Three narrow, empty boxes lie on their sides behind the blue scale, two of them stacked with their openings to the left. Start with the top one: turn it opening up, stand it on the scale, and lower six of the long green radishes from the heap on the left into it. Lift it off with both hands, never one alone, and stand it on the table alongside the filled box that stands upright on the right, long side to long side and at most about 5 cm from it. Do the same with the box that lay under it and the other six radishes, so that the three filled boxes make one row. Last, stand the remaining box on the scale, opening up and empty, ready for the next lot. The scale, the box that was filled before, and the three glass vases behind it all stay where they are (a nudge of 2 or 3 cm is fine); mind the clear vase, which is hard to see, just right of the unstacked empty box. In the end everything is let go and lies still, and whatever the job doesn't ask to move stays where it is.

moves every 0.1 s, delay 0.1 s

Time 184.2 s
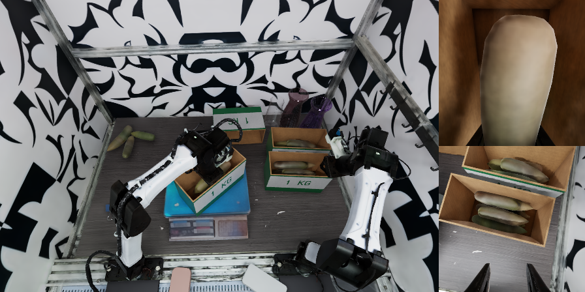C555 R593673351490587549598500520036 L492694351510599509566500425040

L492525492493500509490
L492521491493500508490
L491520491493500508490
L491520491493500508490
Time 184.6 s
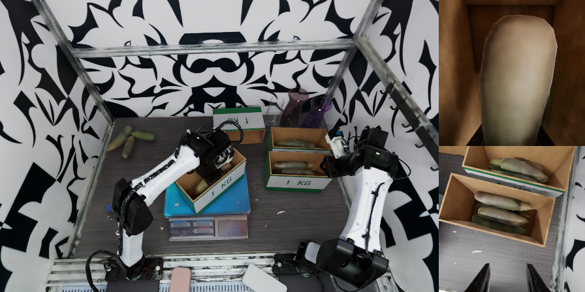C555 R593673351490587549598500520036 L493697352509599508566500425040

L491520490493500508490
L491518491494500508490
L492512492495500506490
L494505494497500504490
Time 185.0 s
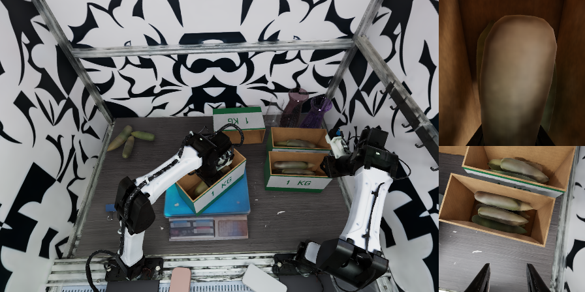C555 R593673351490587549598500520036 L492700351505600505566500425040

L495504495497500503490
L496504495497500503490
L496504495497500503490
L496504495497500503490
L496504495497500503490
L496504495497500502514
L496503495497500502509
L496504495497500502508
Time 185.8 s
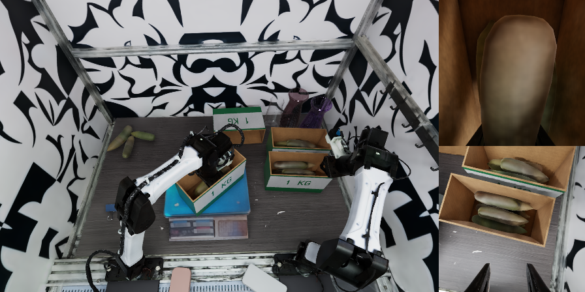C555 R593673351490587549598500520036 L491701350504600504566501425045

hold
L501498502
L501498502
L501498502
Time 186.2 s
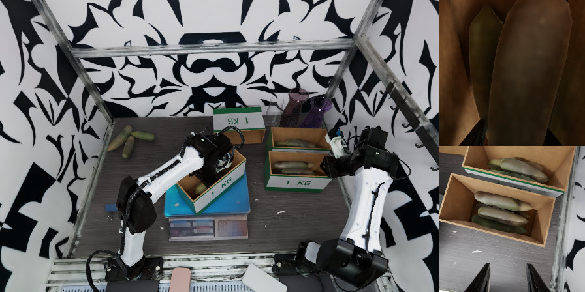C555 R593673351490587549598500520036 L491702349501600502566501424049

L501498502
L495488495
L488477488502501497500
L483457483505501493500
L480436481510500488500
L490412490518501479500
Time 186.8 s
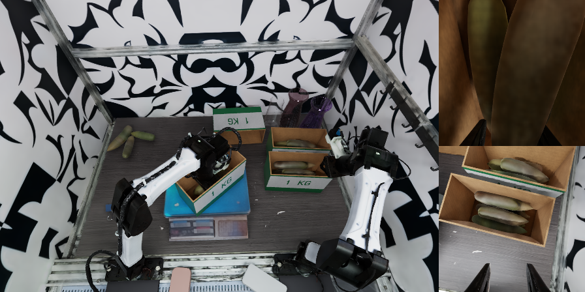C555 R593673351490587549598500520036 L487698346502600502566501425049

L498400496523502473500
L491411511523500474500
L482424526522496477500
L460457542516489485506
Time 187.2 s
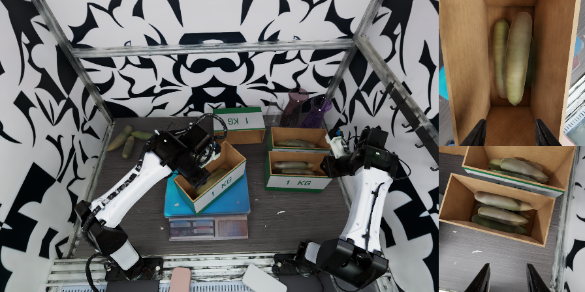C555 R593673351490587549598500520036 L482673343521596520567501426049

L448480553512485491506
L442496558509484494507
L440504559509485496500
L442505559509486497505
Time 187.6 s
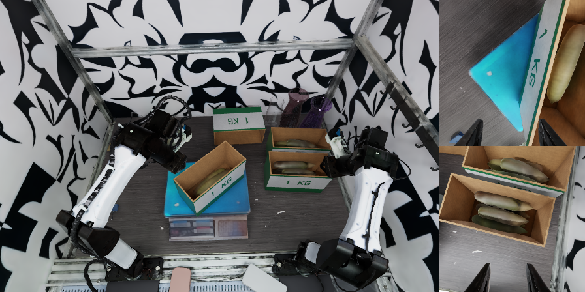C555 R593673351490587549598500520036 L461671356519594528582501442056

L442508562510487498500
L442512564509488498500
L440516564508489499500
L440518563508490499500
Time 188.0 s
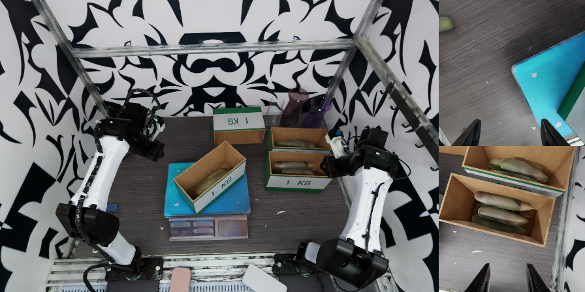C555 R593673351490587549598500520036 L438678371512595530592501461060

L439517564509491500500
L440514564510492500500
L439513564511493500500
L438516562510493501500
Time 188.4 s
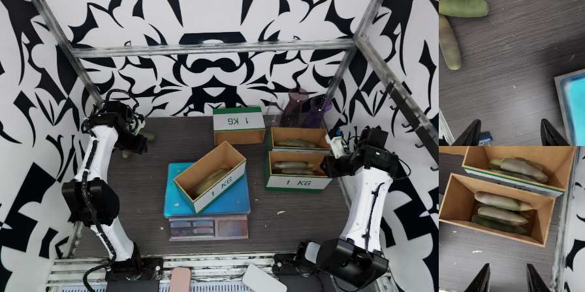C555 R593673351490587549598500520036 L416691384507596526597500476060

L437519560508493501500
L442516558509494501500
L448513555510495501500
L463504543510498501500
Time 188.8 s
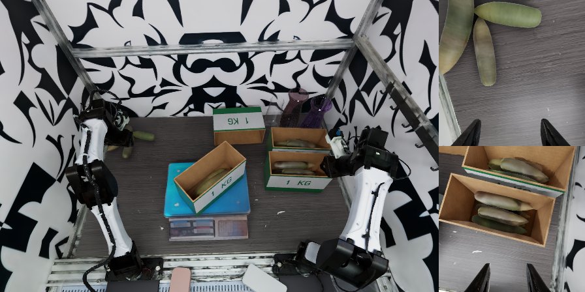C555 R593673351490587549598500520036 L398702397504597526599500486060

L474496535510500502500
L487489523509502501500
L495486517508502501500
L497485512507502501500
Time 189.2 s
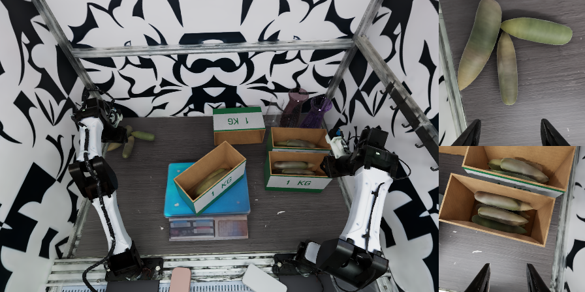C555 R593673351490587549598500520036 L387707406502596528600501491060

L497486512507502501500
L497487513508502501500
L497488513508502501500
L497489513507502501500
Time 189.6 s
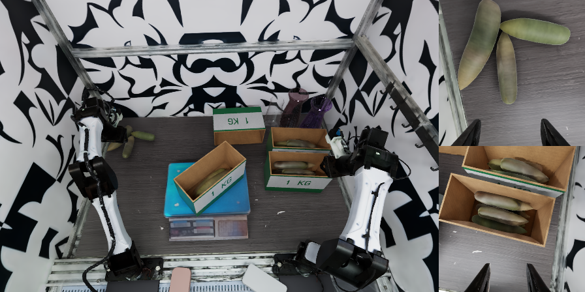C555 R593673351490587549598500520036 L388706406502596528600501490060

L496489511506501501500
L496492508505500501500
L498499504
L500503500
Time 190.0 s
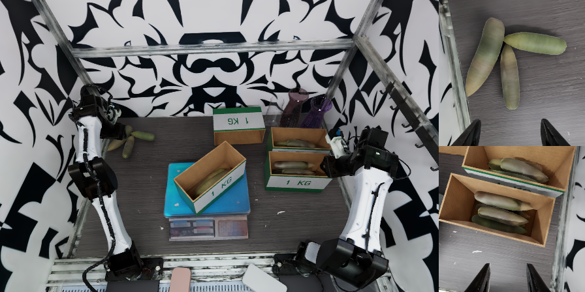C555 R593673351490587549598500520036 L387703409501594535599503489060

L501504498
L501503497
L501501498
L501498499
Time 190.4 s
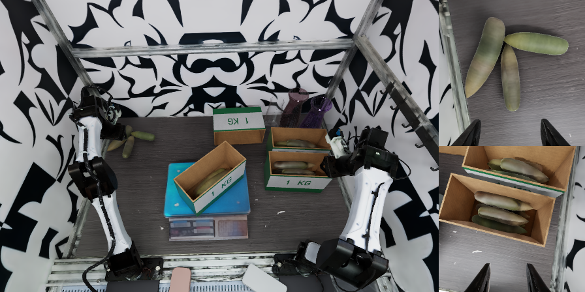C555 R593673351490587549598500520036 L386704409501594534599502489060

L501498499
L501498499
L501498499
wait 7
L496505511506496501500
L492511523512492501500
L494532519509491500505
L497544515507491500505
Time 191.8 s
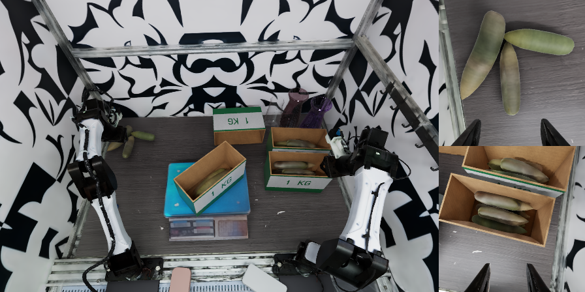C555 R593673351490587549598500520036 L386710409501594534600501493061

L498543516506494501500
L497537521506496502500
L496526529507498503500
L497534528505499502500
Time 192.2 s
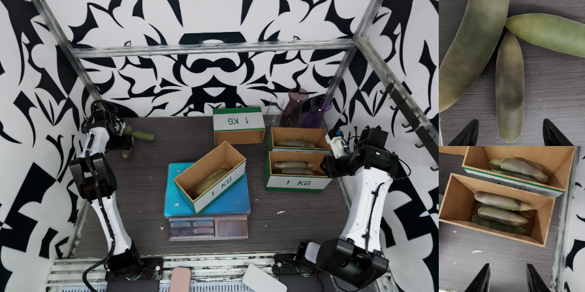C555 R593673351490587549598500520036 L386724410501593536600500498064

L499540520500499501500
L499535515
L498519513
L498506513503499502500
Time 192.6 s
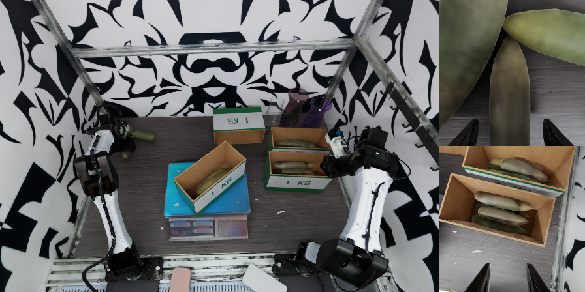C555 R593673351490587549598500520036 L387734413501594535600499499064

L497503512503500502500
L498504510
L498504510
L498504509
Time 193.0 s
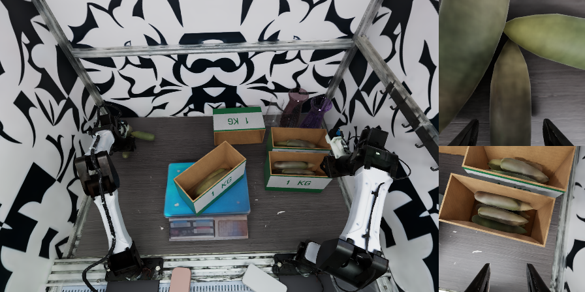C555 R593673351490587549598500520036 L386734414501593536600499499064

L498505508
L499506504
L499505501
hold
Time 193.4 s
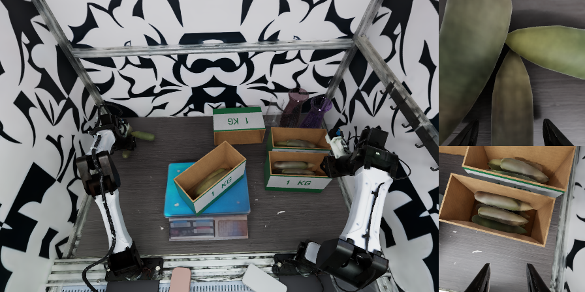C555 R593673351490587549598500520036 L386735416500593537600500499064

hold
hold
hold
L500499500500500500460
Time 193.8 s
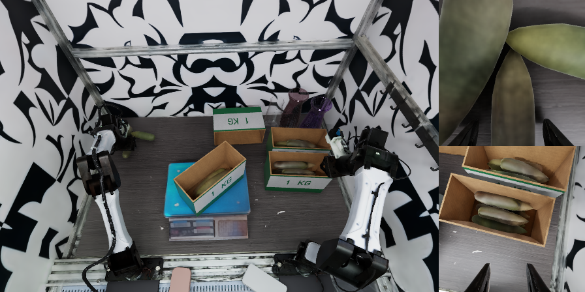C555 R593673351490587549598500520036 L386736416500593537600501499064

L500499500500500500460
L500499500500500500460
L499499500500499500464
L500499500500499500464
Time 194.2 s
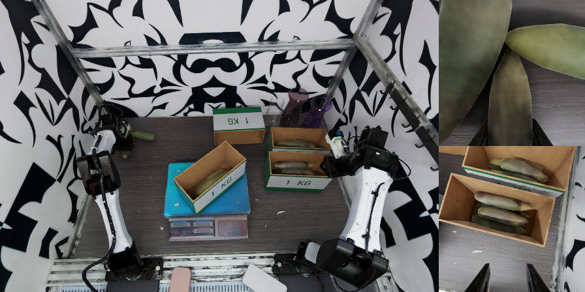C555 R593673351490587549598500520036 L386736416500593537600501499037

L500499500500500500464
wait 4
L501490495499500500490
L502481491
L503455493502501501490
L503429495505502502490
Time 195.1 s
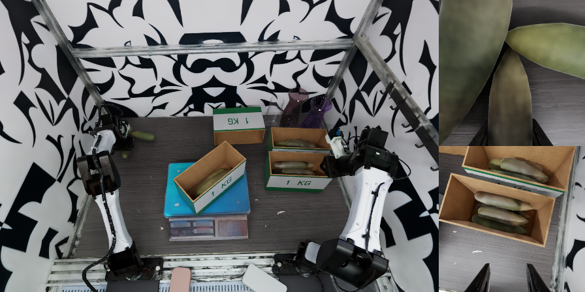C555 R593673351490587549598500520036 L386735416500593536600501499037

L519414485507505504490
L535405478509508505490
L553415464507513505490
L564432456503515504490
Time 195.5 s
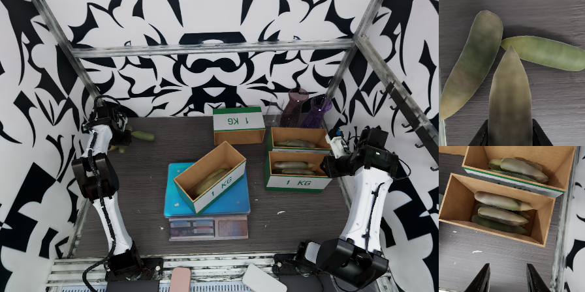C555 R593673351490587549598500520036 L391715412498591541600504496037

L565450452500516504490
L560458450498516504490
L557457450499516504490
L556453450501516505490
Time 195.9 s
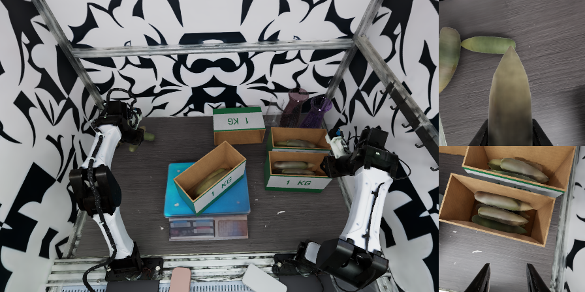C555 R593673351490587549598500520036 L411700402502591542598507481037

L555451449502517505490
L556452448501518505490
L554455448500518505490
L552457449500518505490
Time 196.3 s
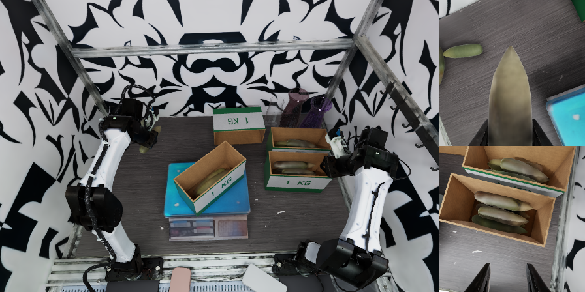C555 R593673351490587549598500520036 L434683388507590544592511461037

L551452453503518504490
L549447456505517504490
L552447461508513502490
L554449465510509500490
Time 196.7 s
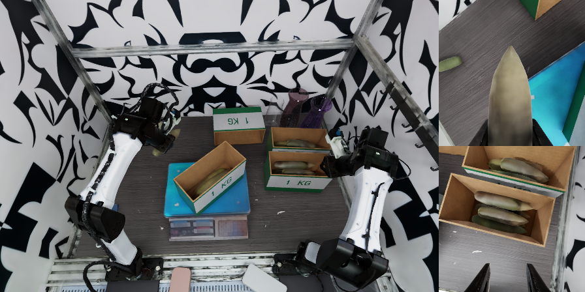C555 R593673351490587549598500520036 L454670376513589544581516444037

L557473459507505499490
L558493455503503500490
L551509456500501501490
L544515462499501502490
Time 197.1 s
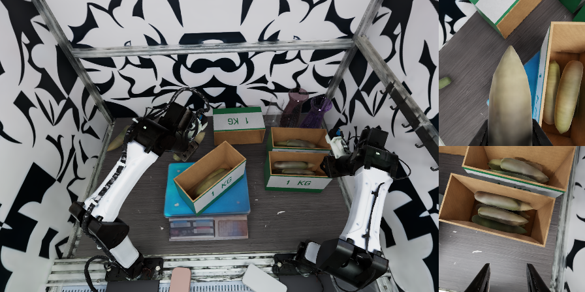C555 R593673351490587549598500520036 L478662364520586547573519434037

L526513475
L516509485501498501490
L505506496501497501490
L500504502501496500490
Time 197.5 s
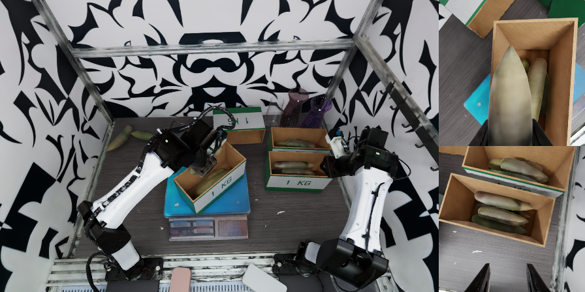C555 R593673351490587549598500520036 L489665353521587544569519430037

L497502504502497500490
L498503504
L498502504
L498502504
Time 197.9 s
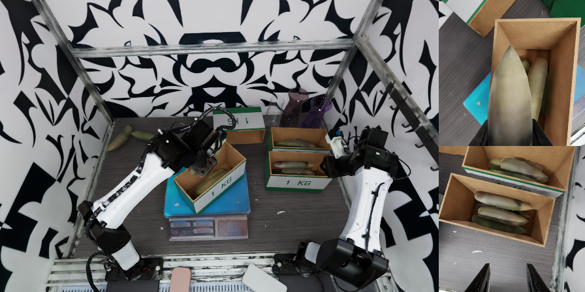C555 R593673351490587549598500520036 L489666353520587544571519432037

L499501503
L499499502
L499498501
L499496500
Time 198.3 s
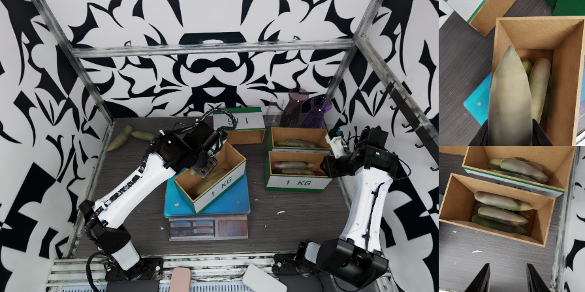C555 R593673351490587549598500520036 L489667354518587545571520432037

L499496499
L499497498
L498497499
L498497499
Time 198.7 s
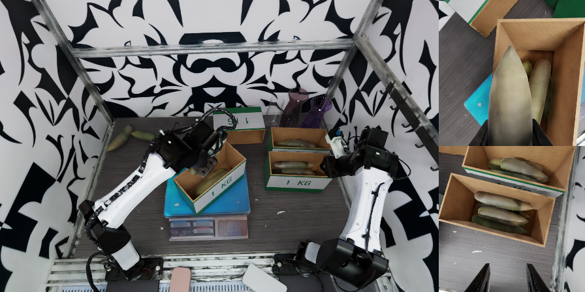C555 R593673351490587549598500520036 L489667355518587546571520433037

L499498499
hold
hold
hold
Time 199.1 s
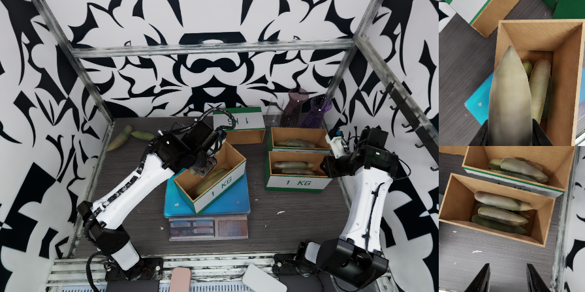C555 R593673351490587549598500520036 L489666354519587546571520433037

L506506505502500497490
L512511510505500494490
L510529508503500496490
L507540505502500498490
L506540504
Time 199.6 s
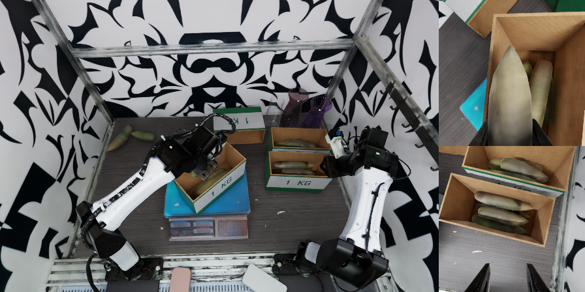C555 R593673351490587549598500520036 L489673355519586547571520433037

L507533505502500497490
L507525506503500496490
L505524504503500497490
L503521502502500498490
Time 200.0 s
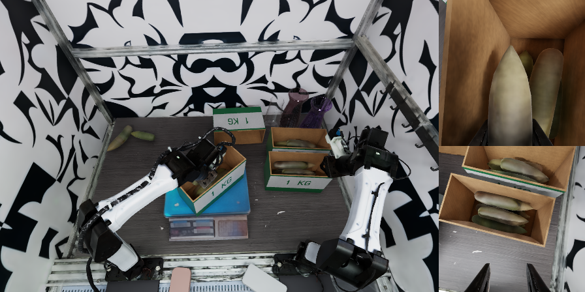C555 R593673351490587549598500520036 L489686354517588545571521433037

L501519501500500499490
L503509502
L503504502
L503504501
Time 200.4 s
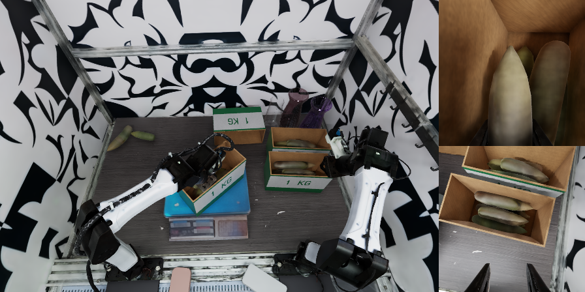C555 R593673351490587549598500520036 L488692354518587546571521433037

L503504501
L503504500
L502504500
L502504500
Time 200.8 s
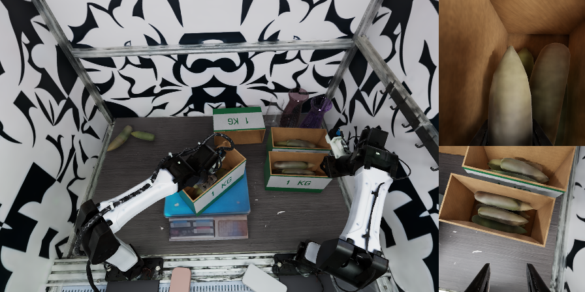C555 R593673351490587549598500520036 L489692354518587546571521433037

L501504500
L502504500
L501504500
L501504500
L502504500
L502504499
L502503499
L501503500
L501503500
L501503500
L501503500
L501503500
L500503499
L500503499
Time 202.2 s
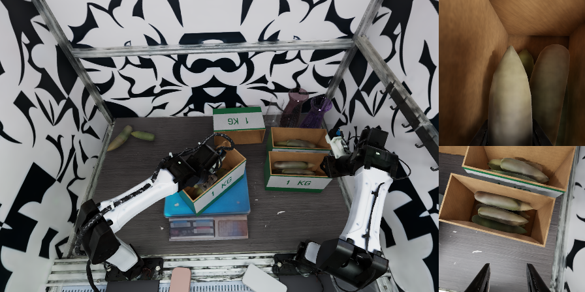C555 R593673351490587549598500520036 L489692354519587546572520433037

L499502499
L499502499500500501514
L499502499500500501511
L499502499500500501510
L502504497
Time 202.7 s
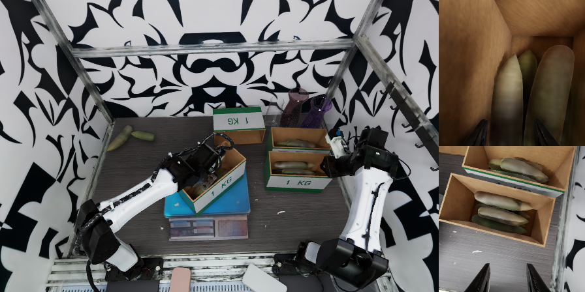C555 R593673351490587549598500520036 L488692355518586548572522434046

L502504497
L502504497
L501504497
L501504497
L494497490495501504500
L486491483491501508500
L483470480490501509500
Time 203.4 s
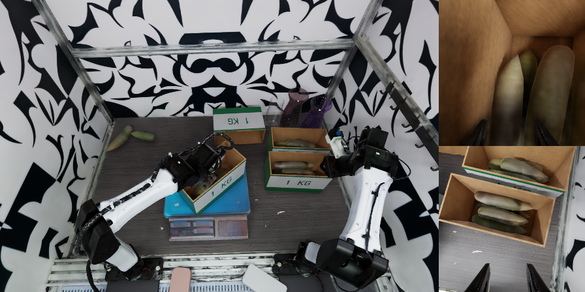C555 R593673351490587549598500520036 L488692355517587547572522434046

L481450478491502509500
L494420492499504501500
L506403504506506494500
L480434515504503496506
